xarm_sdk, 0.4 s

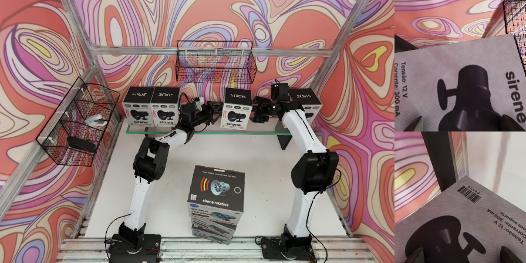R 539 -193 254, 64 40 -66, -74 10 -66, 69. L 555 -41 248, 53 -84 6, -12 -1 99, 69. Camera -155 54 881, 66 2 -75, 3 -100 0
right.set_servo_cartesian([538.7, -192.9, 254.2, -134.9, 20.9, -77.8])
right.set_gripper_position(632)
left.set_servo_cartesian([555.5, -41.1, 248.4, 86.4, -6.2, 32.6])
left.set_gripper_position(632)

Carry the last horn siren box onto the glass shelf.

right.set_servo_cartesian([529.3, -157.9, 252.7, -130.4, 22.3, -71.4])
right.set_gripper_position(634)
left.set_servo_cartesian([531.0, -57.7, 229.9, 85.1, -6.9, 27.7])
left.set_gripper_position(634)
